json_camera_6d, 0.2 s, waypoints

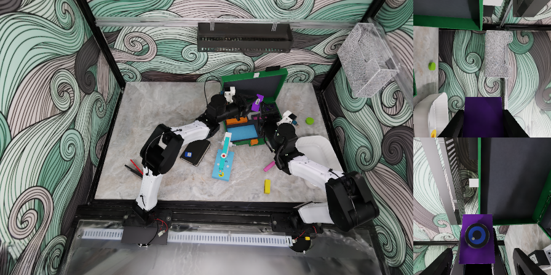R 223 -111 894, -26 -81 52, 3 53 85, 68. L 198 -150 911, 91 -37 19, -2 -51 -86, 40. Camera 956, -1 -51 -86
{"right": {"position": [0.223, -0.111, 0.894], "rotation": [0.965, -0.238, 0.109, 0.035, 0.531, 0.847], "gripper": 0.068}, "left": {"position": [0.198, -0.150, 0.911], "rotation": [-0.416, -0.778, 0.472, -0.024, -0.509, -0.860], "gripper": 0.040}}

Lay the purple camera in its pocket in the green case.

{"right": {"position": [0.221, -0.121, 0.893], "rotation": [0.963, -0.244, 0.115, 0.028, 0.515, 0.857], "gripper": 0.068}, "left": {"position": [0.198, -0.150, 0.910], "rotation": [-0.413, -0.779, 0.471, -0.024, -0.508, -0.861], "gripper": 0.027}}
